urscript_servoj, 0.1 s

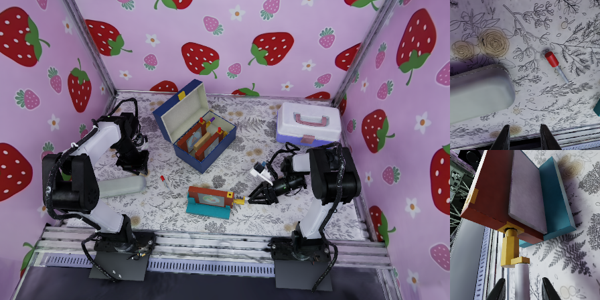R joints 6 101 39 -55 -64 -69, 158 -135 71, -28 87 -39, 71 -9 -70, 33. L joints 0 88 63 -71 8 2, 232 278 104, -12 -14 -98, -3 -99 14, 27. Camera -194 -42 911, 56 1 -83, 4 -100 1
servoj([0.1096, 1.7596, 0.6881, -0.9617, -1.1217, -1.1980]) # right
rq_move(165) # right
servoj([-0.0037, 1.5409, 1.1054, -1.2415, 0.1397, 0.0360]) # left
rq_move(179) # left

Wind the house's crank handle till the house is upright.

rq_move(167) # right
servoj([-0.0302, 1.6352, 1.1732, -1.2709, 0.1823, -0.2265]) # left
rq_move(178) # left
